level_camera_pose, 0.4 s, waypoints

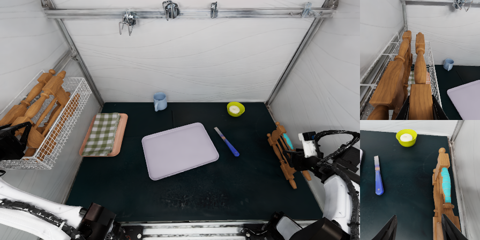R 477 612 333, -10 60 79, 99 -1 13, 58. L -428 345 264, -2 24 97, 100 -3 2, 26. Camera 795, 0 77 64, 100 0 0
R619653333490560579599499513058 L393586316498524597600497502026

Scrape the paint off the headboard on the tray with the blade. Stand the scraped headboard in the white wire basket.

R627653325491563577599501511058 L394587316500522598600500500016
